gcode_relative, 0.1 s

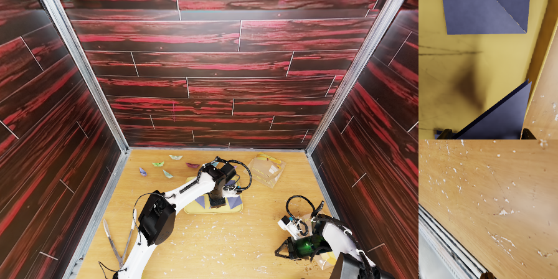R 139 -246 83, -5 72 -69, 11 -69 -72, 0. L 347 -8 64, 9 -4 -99, -97 -24 -8, 47. Camera -57 -1 888, 70 4 -71, 4 -100 -1

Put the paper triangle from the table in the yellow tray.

T2 G91 G1 X3.7 Y1.3 Z-5.6 A0.5 B0.9 C0.1 S36.8
